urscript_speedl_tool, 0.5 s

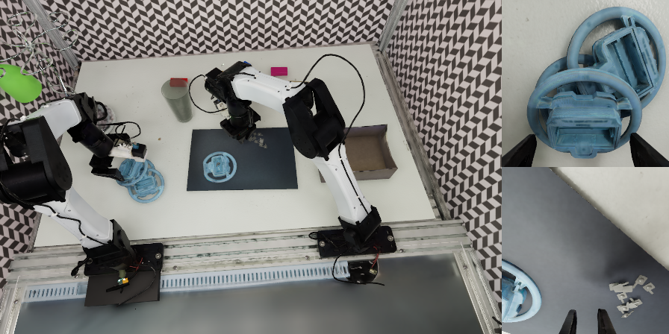R -40 789 509, 4 100 -4, 77 -1 63, 16. L -384 787 418, 23 97 -7, -13 -4 -99, 83. Camera 836, -2 89 46, 100 2 0

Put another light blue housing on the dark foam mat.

speedl(in_tool([-0.016, 0.102, 0.033, -0.01, 0.03, -1.15]), a=5) # right
rq_move(211) # right
speedl(in_tool([0.001, 0.001, 0.002, 0.00, 0.00, 0.00]), a=5) # left
rq_move(26) # left
